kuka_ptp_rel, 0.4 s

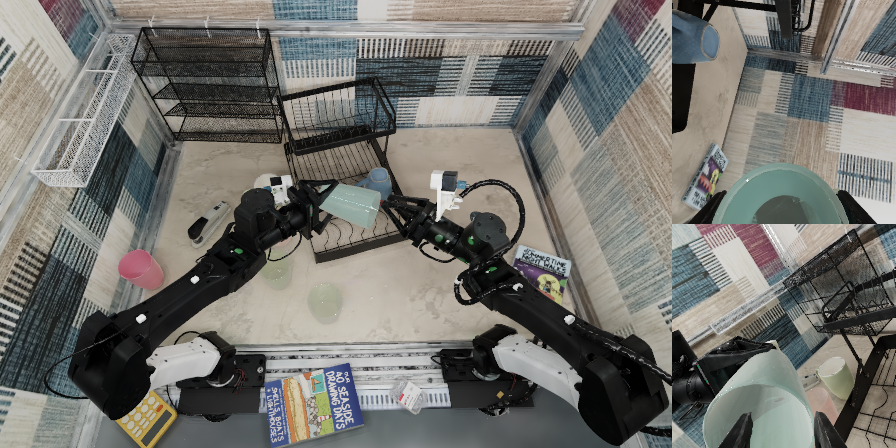R joints 28 54 26 37 -29 37, 259 -82 299, 55 83 12, 73 -41 -55, 36. L joints -35 65 42 15 17 -95, 294 38 281, 60 -78 -14, 19 -3 98, 64. Camera -156 28 920, 51 0 -86, -2 -100 -2

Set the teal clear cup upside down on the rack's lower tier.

R: PTP_REL {A1 -6.01, A2 -1.60, A3 10.02, A4 -27.36, A5 -12.67, A6 -19.01}
R: GRIP(36.4)
L: PTP_REL {A1 0.48, A2 1.53, A3 5.16, A4 -9.90, A5 -3.25, A6 15.29}
L: GRIP(23.2)
